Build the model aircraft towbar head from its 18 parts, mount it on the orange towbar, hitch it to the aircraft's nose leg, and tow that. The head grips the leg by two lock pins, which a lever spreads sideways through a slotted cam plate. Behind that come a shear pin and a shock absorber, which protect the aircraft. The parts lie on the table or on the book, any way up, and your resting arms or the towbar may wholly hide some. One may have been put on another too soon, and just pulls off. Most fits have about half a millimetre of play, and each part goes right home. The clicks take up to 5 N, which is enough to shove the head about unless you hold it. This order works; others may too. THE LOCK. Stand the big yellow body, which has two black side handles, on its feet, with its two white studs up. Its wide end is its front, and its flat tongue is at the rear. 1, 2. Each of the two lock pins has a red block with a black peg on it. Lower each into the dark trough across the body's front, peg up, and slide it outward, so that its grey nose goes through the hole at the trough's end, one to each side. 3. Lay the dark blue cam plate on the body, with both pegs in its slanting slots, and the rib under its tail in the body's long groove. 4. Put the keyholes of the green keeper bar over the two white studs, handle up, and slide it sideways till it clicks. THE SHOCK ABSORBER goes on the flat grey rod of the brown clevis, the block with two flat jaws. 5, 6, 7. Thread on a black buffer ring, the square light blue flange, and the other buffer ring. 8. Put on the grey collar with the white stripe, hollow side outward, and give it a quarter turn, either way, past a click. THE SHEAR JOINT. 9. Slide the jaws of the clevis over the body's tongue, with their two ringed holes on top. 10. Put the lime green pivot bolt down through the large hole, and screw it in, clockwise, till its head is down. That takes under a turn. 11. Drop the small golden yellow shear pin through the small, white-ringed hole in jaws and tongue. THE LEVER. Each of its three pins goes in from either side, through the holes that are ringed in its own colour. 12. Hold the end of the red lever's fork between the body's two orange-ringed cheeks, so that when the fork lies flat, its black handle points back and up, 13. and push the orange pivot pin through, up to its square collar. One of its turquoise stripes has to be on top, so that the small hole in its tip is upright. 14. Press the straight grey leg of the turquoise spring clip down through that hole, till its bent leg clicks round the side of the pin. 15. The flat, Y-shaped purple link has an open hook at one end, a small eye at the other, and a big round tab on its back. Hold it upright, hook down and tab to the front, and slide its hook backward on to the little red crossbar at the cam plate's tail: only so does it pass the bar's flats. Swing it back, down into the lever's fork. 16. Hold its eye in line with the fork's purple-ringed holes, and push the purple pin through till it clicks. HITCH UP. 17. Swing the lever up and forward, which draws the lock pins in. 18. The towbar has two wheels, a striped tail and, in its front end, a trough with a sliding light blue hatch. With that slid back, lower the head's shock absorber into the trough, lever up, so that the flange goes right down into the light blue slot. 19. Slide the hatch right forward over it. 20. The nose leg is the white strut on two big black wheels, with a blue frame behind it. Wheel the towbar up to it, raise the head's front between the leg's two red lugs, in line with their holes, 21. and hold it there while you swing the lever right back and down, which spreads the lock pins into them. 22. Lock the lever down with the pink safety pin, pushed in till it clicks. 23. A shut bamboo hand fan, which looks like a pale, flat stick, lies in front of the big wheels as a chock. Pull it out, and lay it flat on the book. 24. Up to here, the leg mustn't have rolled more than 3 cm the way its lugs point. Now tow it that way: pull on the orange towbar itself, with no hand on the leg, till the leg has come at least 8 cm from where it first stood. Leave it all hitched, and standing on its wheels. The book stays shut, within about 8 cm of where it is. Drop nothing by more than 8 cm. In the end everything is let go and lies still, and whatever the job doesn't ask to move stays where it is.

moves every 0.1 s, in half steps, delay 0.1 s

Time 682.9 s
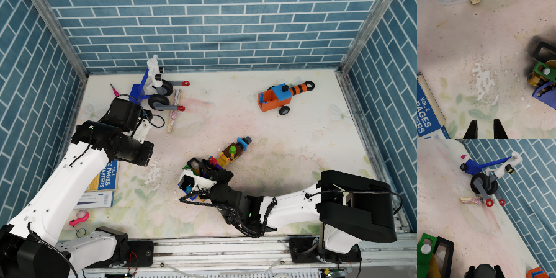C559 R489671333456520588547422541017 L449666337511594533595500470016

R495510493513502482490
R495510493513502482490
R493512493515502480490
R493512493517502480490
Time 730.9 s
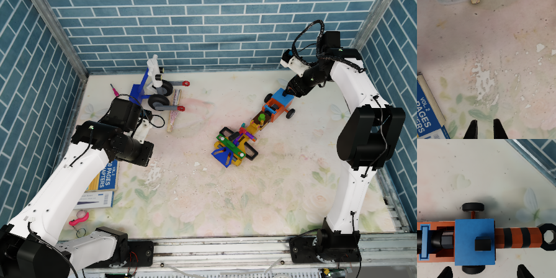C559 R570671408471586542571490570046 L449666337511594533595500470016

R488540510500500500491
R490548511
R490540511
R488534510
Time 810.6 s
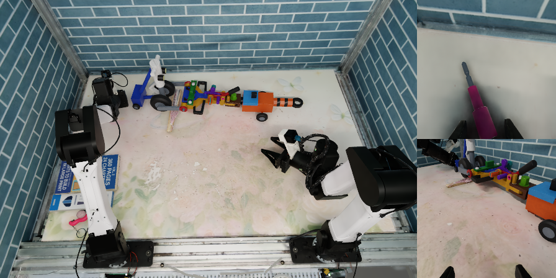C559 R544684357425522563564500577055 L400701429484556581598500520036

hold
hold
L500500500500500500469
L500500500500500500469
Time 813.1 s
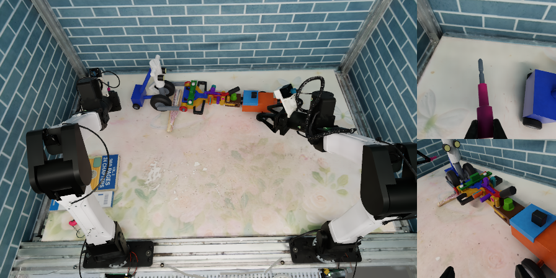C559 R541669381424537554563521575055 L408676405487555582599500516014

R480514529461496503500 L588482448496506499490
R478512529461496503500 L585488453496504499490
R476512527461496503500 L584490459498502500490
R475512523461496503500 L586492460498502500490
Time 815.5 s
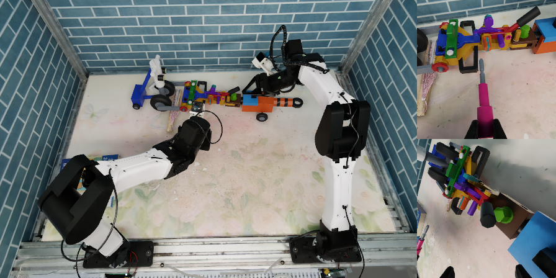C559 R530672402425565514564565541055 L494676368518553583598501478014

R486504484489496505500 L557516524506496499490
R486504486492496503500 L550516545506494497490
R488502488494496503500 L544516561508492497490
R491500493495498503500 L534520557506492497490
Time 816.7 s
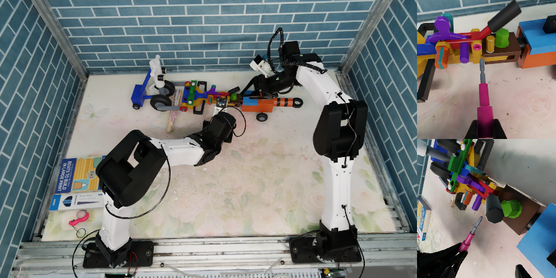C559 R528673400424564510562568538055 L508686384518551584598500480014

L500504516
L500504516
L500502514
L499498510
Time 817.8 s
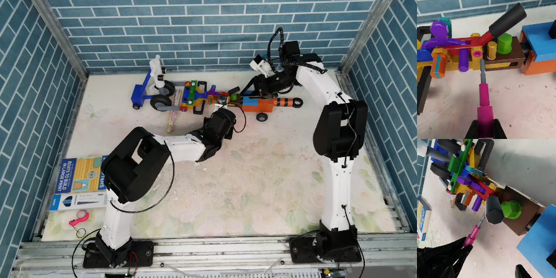C559 R528673401424564510562568539055 L509687387518551584598500479014

L502498502499494504490
L500498502499490504490
L495504495499492506490
L493508493497492506490
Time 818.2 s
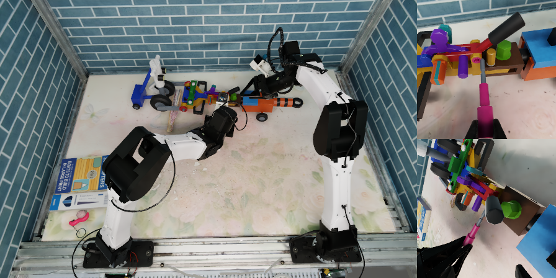C559 R528673401424564510562568539055 L509686388516550585598501481014

L493508495497494504490
L495506495497494504490
L497506494
L497504494
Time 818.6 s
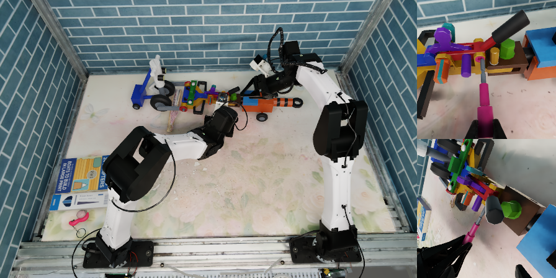C559 R528673401424564510562568539055 L508686389513551585599502483014

L499504496
L503502496
L503502496
hold
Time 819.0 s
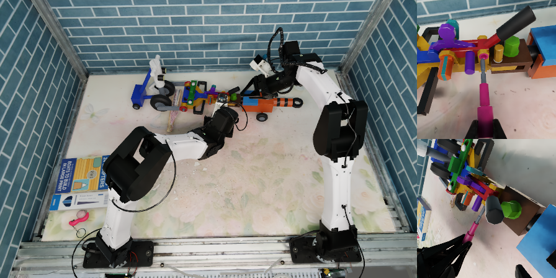C559 R528673401424564510562568539055 L508687388512551585599503484014

hold
hold
hold
L502498500
L502496500502500500490
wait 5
L502496502504500503490
L502496502503498505490
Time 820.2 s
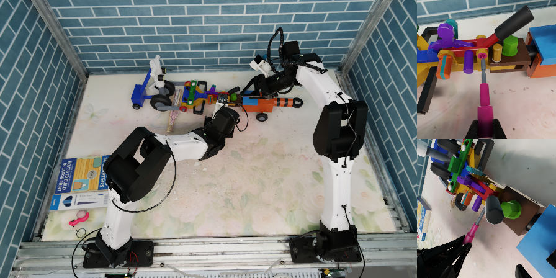C559 R528673401424564510562568539055 L508686388512551585599503485014

L502496502
hold
hold
hold
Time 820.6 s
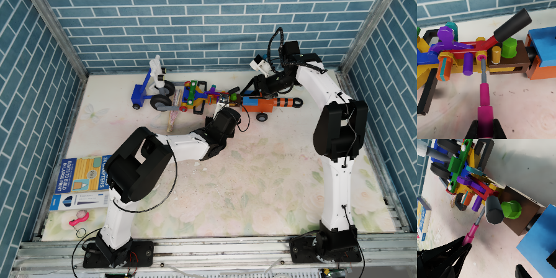C559 R528673401424564510562568539055 L508686388511550586599505485014

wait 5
L498504500
L496504501
L493504505
L495502505
L497502506
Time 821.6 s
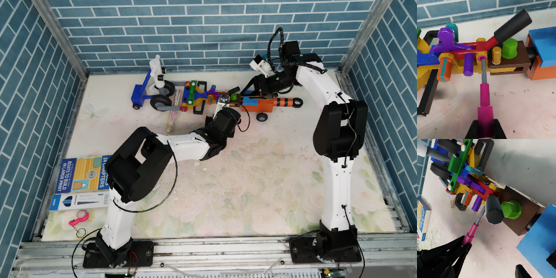C559 R528673401424564510562568539055 L508686388510550586599505485014

L499500506
L499500506
L499500508
L497500508
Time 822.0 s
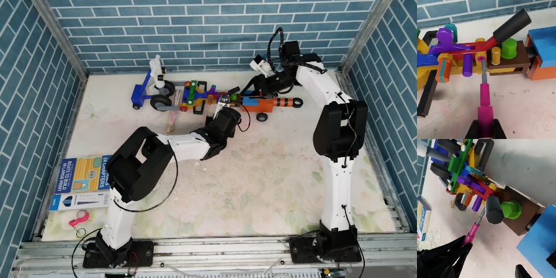C559 R528673401424564510562568539055 L509686389510550586599506485014

L497500510
L498500512
L496500512
L497500510
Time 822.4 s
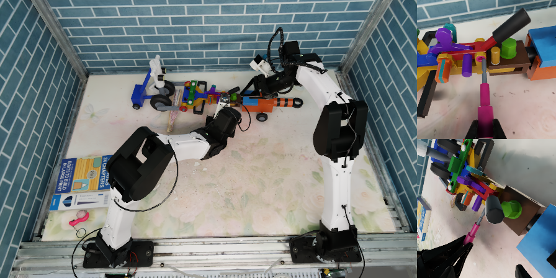C559 R528673401424564510562568539055 L509686389510550586599506485014

L497500510
L497498510
L497498510
L497498510
L497498510
L497498508
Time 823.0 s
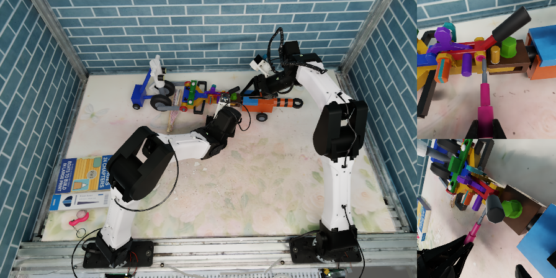C559 R528673401424564510562568539055 L509686389511551586599506484014

L497498508
L497498506
L499496496500496498490
L500496486500492500490
L501496482502492500490
L499498478502492500490
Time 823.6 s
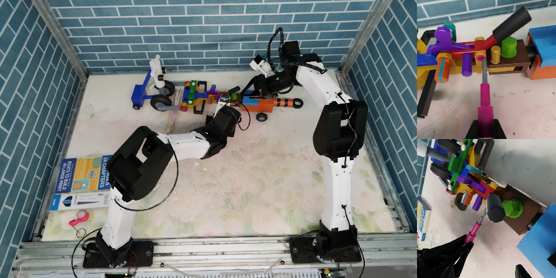C559 R528673401424564510562568539055 L509686389510551586599505485014

L497498475502492500490
L497498477
L501500476
L499500482
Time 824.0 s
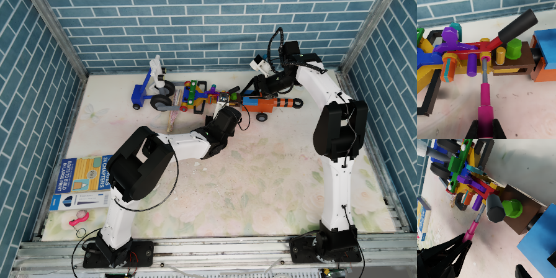C559 R528673401424564510562568538055 L508686389508550586599505488014

L496500487
L497500490
L499500492
L503500490
L503500490
L503500492
L503500494
L503500494
L503502492
L501502492
L501502492
L501502492
L501502492
L501502494
L499502496
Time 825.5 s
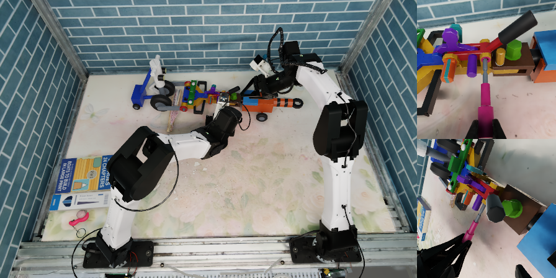C559 R528673401424564510562568538055 L508686389507550586599506489014

hold
hold
hold
hold
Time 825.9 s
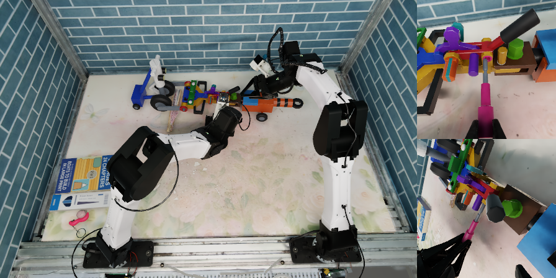C559 R528673401424564510562568538055 L507686389506550586599506489013

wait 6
L502500498
hold
L505500497
L504500499
hold
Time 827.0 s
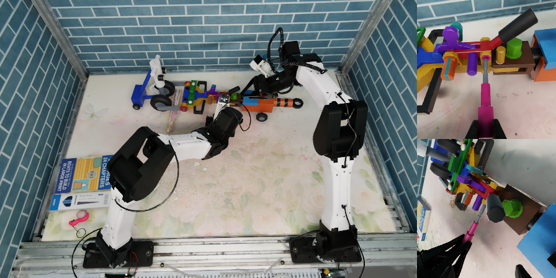C559 R528673401424564510562568538055 L508686389507550586599506489014

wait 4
L501498504
L501498506
L501498506
L501498508
L501502508
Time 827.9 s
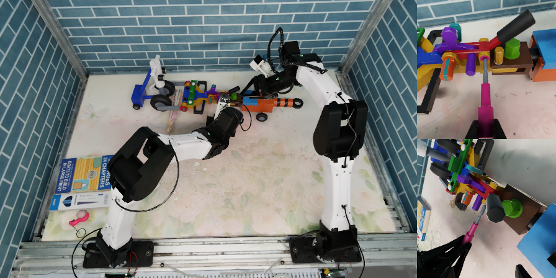C559 R528673401424564510562568538055 L508686389507550586599506489014

L501502510
L499504508
L499504508
L501504508
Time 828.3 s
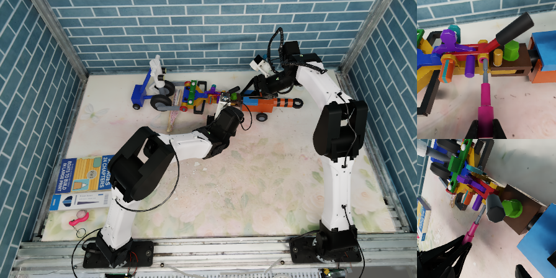C559 R528673401424564510562568538055 L509685389507550586599506489014

L501504510
L503504508
L503502508
L503502508
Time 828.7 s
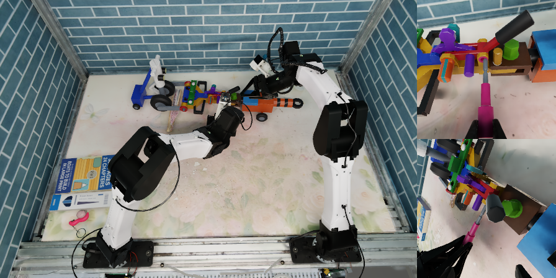C559 R528673401424564510562568538055 L509686389507551586599506489014

L503500508
L501502508
L501500508
L501498508
L501496508
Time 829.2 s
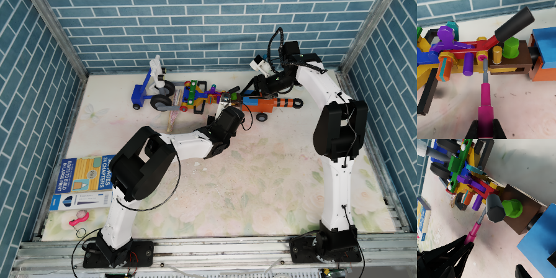C559 R528673401424564510562568538055 L509686389507551586599506489014

L501496508
L499494506
L497494506
L497492504
L495492503
L495492505
L493492505
L493492505
L493490505
L493492505
L493492505
L493490505
L493492505
L493492505
L494492503
L493492505
L493492505
L494492503
L494492501
L492492501
L492492501
L492494499
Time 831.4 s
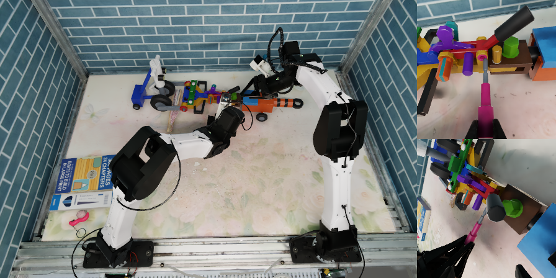C559 R528673401424564510562568538055 L509687389507551586599507488014

L492492499
L492492499
L492492499
L492490499
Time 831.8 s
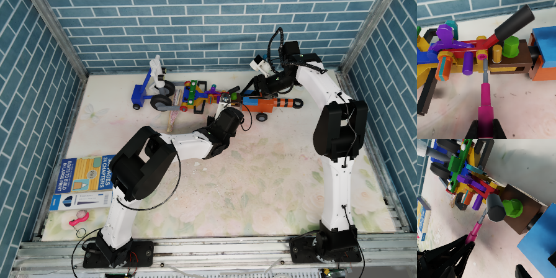C559 R528673401424564510562568538055 L509687389508551586599506488014

L494488499
L496488497
L498488498
L500492498
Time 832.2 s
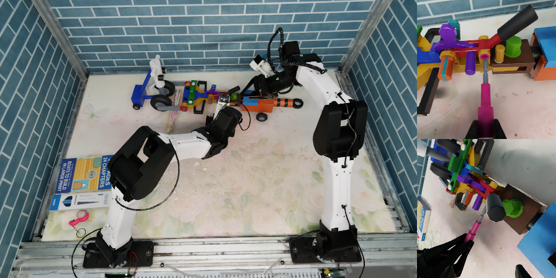C559 R528673401424564510562568538055 L508686390508550586599505488014

L500496498
hold
hold
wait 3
L502500498
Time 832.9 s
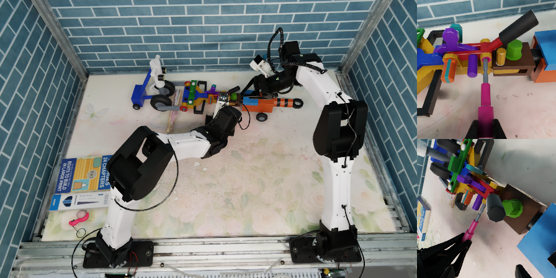C559 R528673401424564510562568538055 L508686389508550586599505488014

L502502500
L501502504
L503502505
L505502507
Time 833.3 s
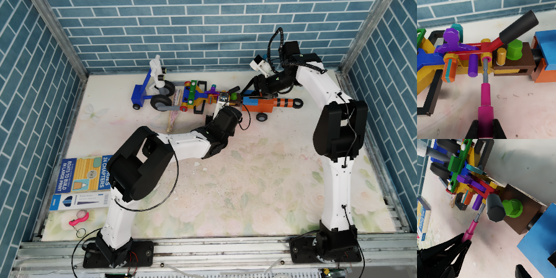C559 R528673401424564510562568538055 L508686389507550586599506489014

L505502509
L505502511
L504502513
L506502515
L506502517
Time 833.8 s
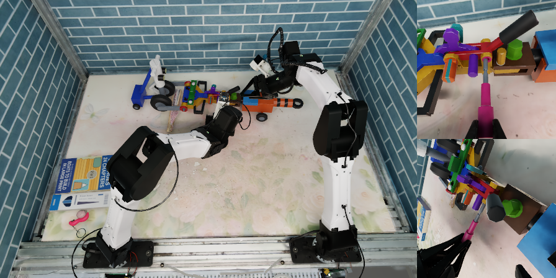C559 R528673401424564510562568538055 L508686389507551586599506489014

L505502521
L505502523
L505502523
L505502523
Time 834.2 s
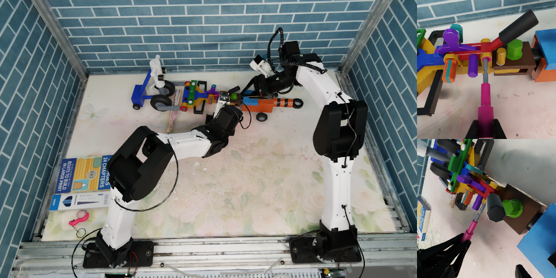C559 R528673401424564510562568538055 L508685389506551586599507488014

L505504523
L505504523
L505502521
L502500512
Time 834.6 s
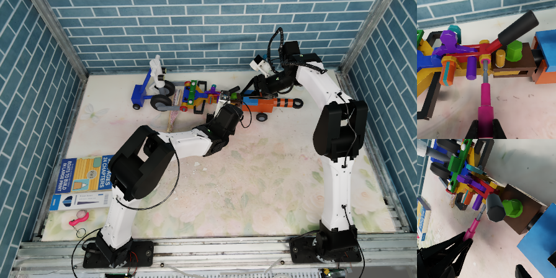C559 R528673401424564510562568538055 L508686392507551586599507488014

L501500504
hold
hold
L497496510502498498490
